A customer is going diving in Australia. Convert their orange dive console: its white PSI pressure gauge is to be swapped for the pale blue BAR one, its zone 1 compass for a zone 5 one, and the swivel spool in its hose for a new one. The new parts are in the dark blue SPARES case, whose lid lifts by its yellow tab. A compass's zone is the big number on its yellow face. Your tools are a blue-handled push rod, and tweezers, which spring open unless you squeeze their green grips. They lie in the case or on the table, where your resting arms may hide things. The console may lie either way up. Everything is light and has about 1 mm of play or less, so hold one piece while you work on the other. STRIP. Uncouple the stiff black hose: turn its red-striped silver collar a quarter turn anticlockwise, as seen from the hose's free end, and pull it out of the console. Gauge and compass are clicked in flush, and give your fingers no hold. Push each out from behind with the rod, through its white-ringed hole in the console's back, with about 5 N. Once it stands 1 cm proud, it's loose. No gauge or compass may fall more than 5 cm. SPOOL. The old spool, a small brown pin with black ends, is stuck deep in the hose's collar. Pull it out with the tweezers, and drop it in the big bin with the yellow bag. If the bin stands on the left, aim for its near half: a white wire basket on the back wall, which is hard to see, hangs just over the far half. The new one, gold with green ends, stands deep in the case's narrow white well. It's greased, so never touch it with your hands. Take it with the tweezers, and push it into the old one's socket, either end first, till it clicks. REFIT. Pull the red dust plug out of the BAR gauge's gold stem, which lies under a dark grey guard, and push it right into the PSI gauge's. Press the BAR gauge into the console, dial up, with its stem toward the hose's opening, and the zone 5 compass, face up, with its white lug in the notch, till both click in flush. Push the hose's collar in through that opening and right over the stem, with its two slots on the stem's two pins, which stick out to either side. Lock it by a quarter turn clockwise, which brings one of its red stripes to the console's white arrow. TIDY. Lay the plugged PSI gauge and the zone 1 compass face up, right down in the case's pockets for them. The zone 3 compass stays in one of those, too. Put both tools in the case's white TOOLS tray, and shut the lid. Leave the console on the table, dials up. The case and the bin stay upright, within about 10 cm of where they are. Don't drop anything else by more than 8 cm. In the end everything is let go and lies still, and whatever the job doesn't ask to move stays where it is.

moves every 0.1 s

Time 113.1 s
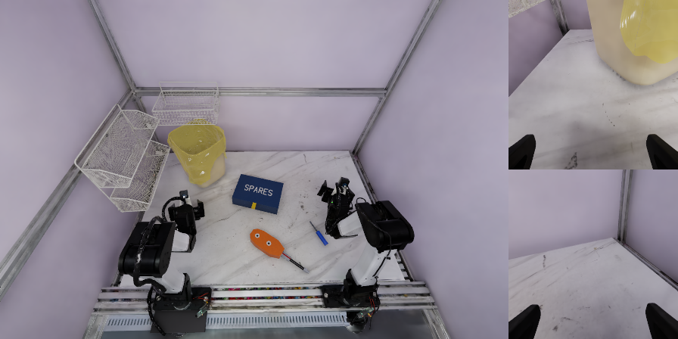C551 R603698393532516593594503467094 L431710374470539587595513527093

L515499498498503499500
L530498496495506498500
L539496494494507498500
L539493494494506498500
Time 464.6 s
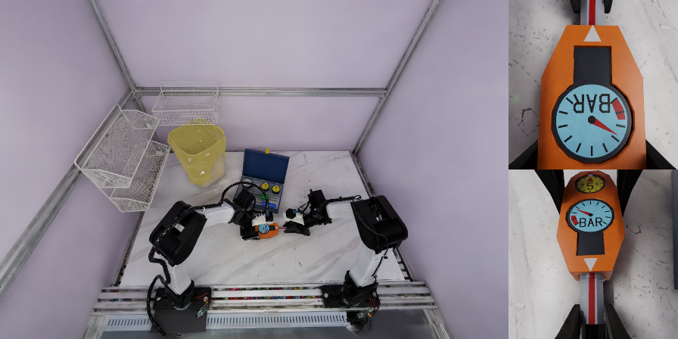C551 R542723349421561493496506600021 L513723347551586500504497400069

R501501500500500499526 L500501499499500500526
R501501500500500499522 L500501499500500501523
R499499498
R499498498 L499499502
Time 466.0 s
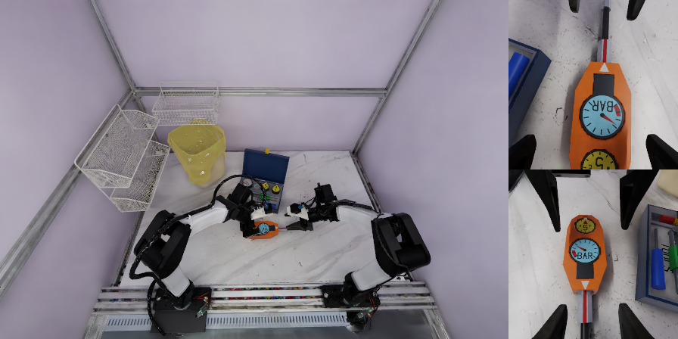C551 R542706350417556503498491600044 L514709351558581510513503401092

R500498496497500503500 L506471545506481493500
R500498497498500503500 L507470549507479493500
R500498497498500503500 L507472547507481493500
R499498497 L506473551507479493488
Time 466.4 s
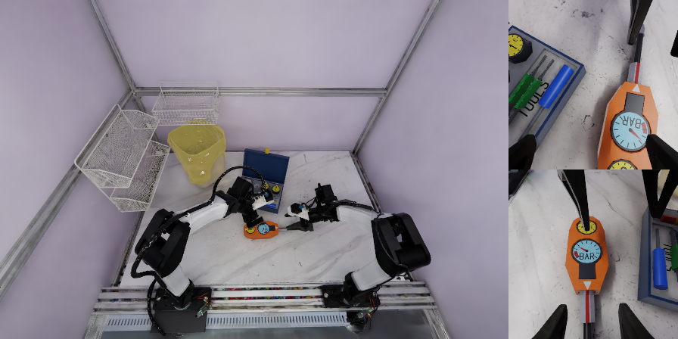C551 R542705349416555502498493600044 L515703360559578521529504404090

R499498498 L505473553507477493488
L505474549507480493493
L505471551508478492481
L505469554509477492481
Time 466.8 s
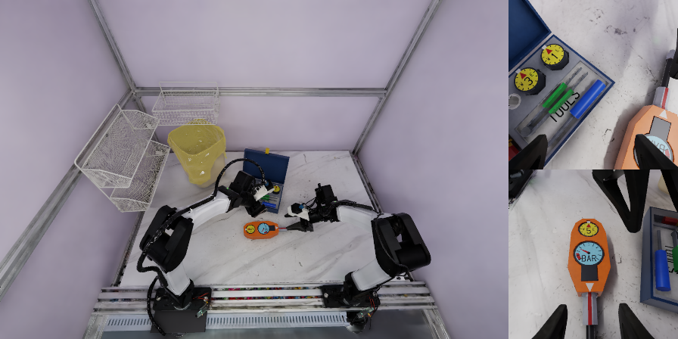C551 R542705349416554501498494600044 L517699370557576533545505411068

L505471550508479493490
L505469552509478492482
L504467554509477492482
L503470549509480492491
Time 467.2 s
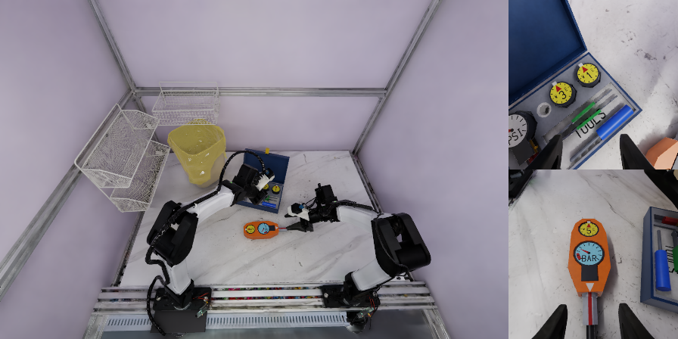C551 R542705349416554501498494600044 L518695382552572545561506421046

L504467551509479492500
L503466552509477492500
L502468548509479492500
L502468548508478492500
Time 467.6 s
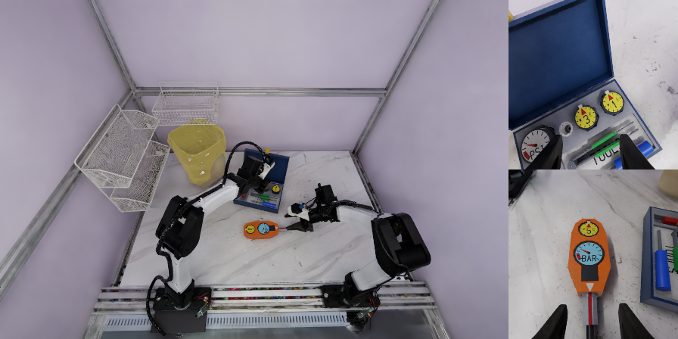C551 R542705349416554501498494600044 L520690393546568557574506433045

L501468549508477492500
L502469545508480493500
L500470544507479493500
L498473540506479494500
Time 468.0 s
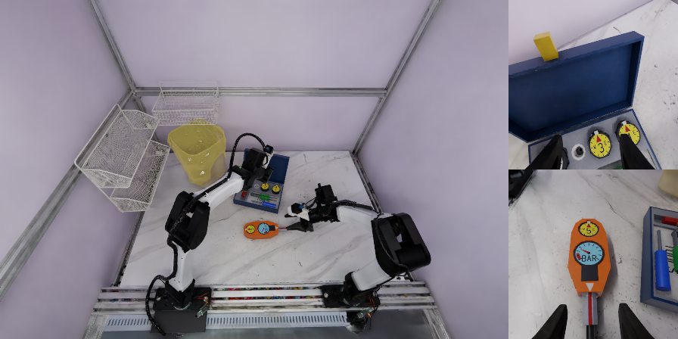C551 R542705349416554501498494600044 L521684405539563567585504447045

L498474540506479494500
L497479529505484496500
L497481524505486496500
L497482522505487496500
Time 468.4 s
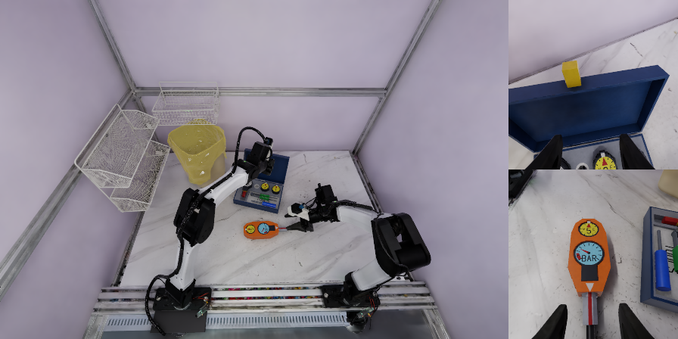C551 R542705349416554501498494600044 L522681413531561572591503458045

L499481523506488496500
L499482521505489497500
L498483519505490497500
L498483517505491497500
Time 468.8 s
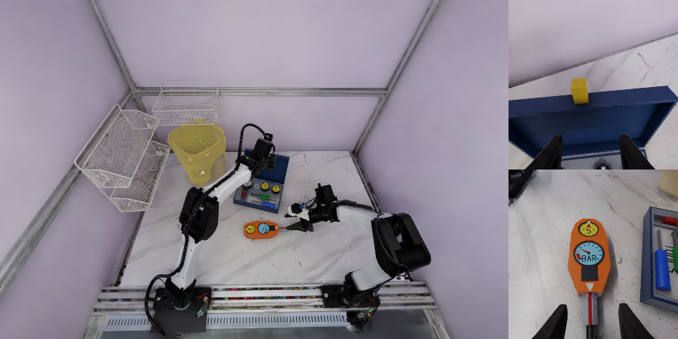C551 R542705349416554501498494600044 L522679417527560575594502465045

L497484516505491497500
L498483516505491497500
L498483516505492497500
L498485513505493498500
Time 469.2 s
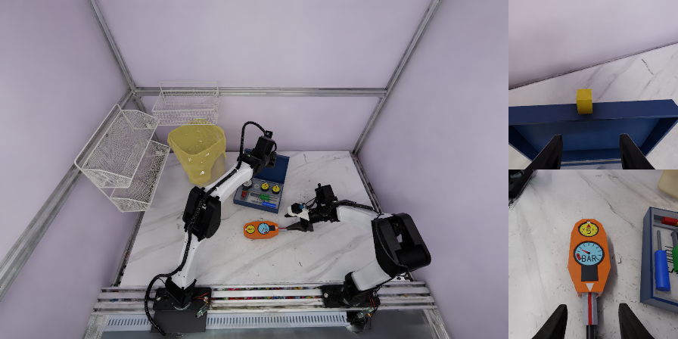C551 R542705349416554501498494600044 L522678420524559577595501470045

L497487510505495498500
L497488508505495498500
L498488508505496498500
L498488508505496498500
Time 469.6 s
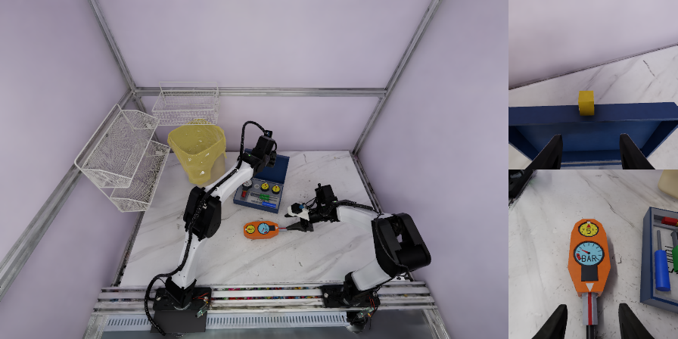C551 R542705349416554501498494600044 L522678420523559577596501471045

L498488508505496498500
L499488507505497498500
L500489507504498498500
L501491505503499498500
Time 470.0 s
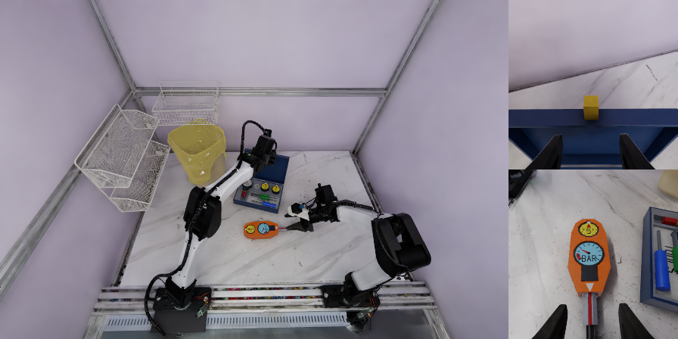C551 R542705349416554501498494600044 L521676422521557579596501473045

L501493503
L501497501
L500500500
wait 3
L501506506
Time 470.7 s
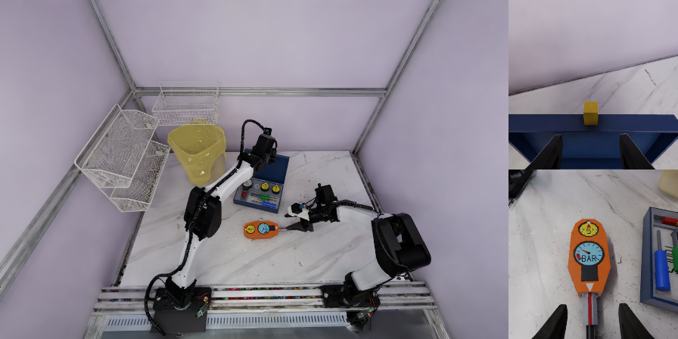C551 R542705349416554501498494600044 L522674422521556580597500474045

L503511512
L503511511
L504513510
L502510510
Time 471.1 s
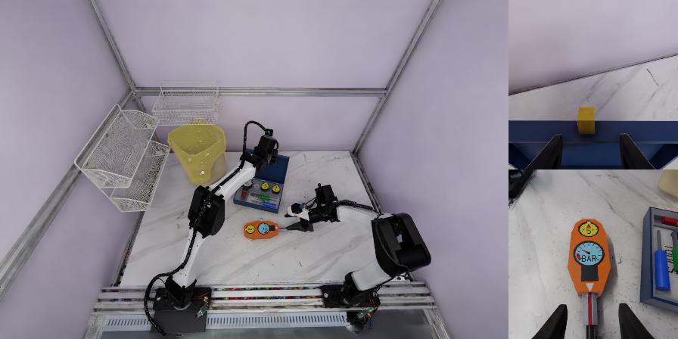C551 R542705349416554501498494600044 L524678425521556580597501474045

L502506511
L500505508
L498506507500501500491
L498505507500501500491
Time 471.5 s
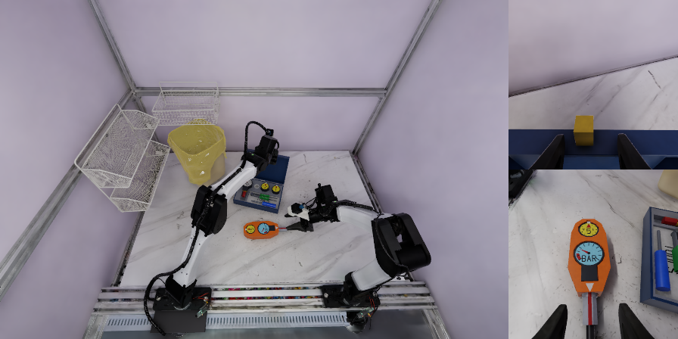C551 R542705349416554501498494600044 L524680428521556580597501474039

L499505509500501500495
L500506509
L500507509
L500507506
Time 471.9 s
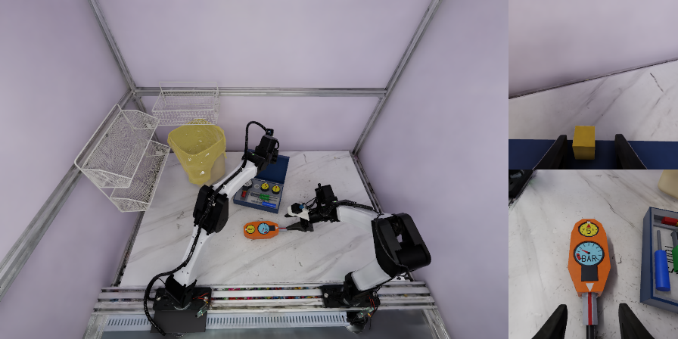C551 R542705349416554501498494600044 L525682430521555581597500475037

L499504504
L498504501
L498504501
L498504501
L498504500
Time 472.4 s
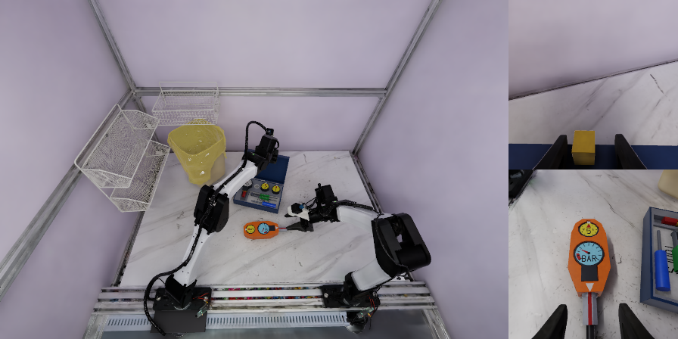C551 R542705349416554501498494600044 L525682431521555581597500475037

L498504500
L499504500
L500503499
L501503499
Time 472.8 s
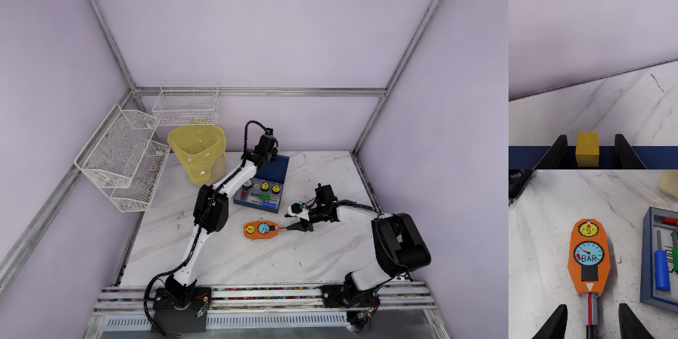C551 R542705349416554501498494600044 L524682431522555581596500474037

L501503499
L500503499
L500503498
L500503498
L500503498
L500503498
L500503498
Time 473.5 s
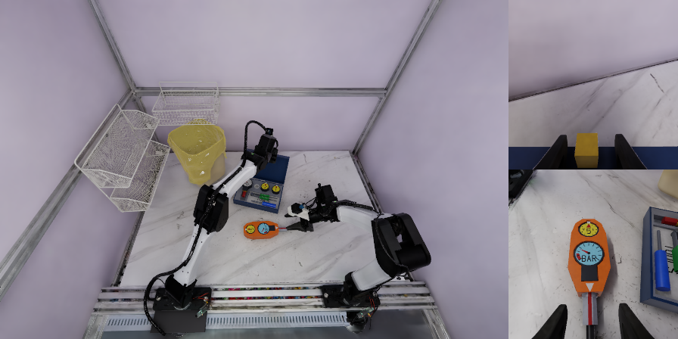C551 R542705349416554501498494600044 L525682431522555581596500473037

L500503498499500501476
L500503499499500501476
L500503498499500500487
L501502498
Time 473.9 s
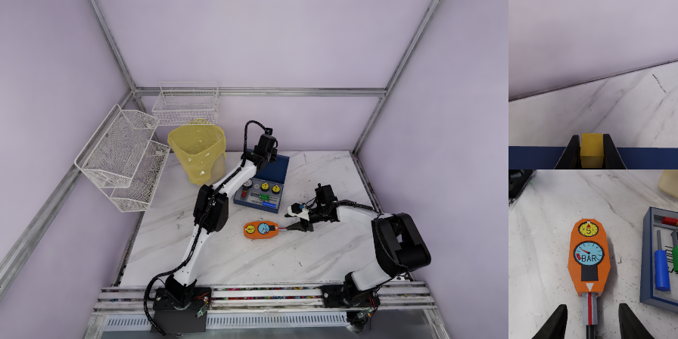C551 R542705349416554501498494600045 L524682432521555581597501474016

L501502498
L500503498
L500503499
L500502499
L500502499
L501502499
L500502499
L500502499
L500502499
L500502499
L500502499
L500502499
L501502499
L500502499
L500502499
L498499492
L496495484498500501500
L491491472497500502500
L488487461494500503500
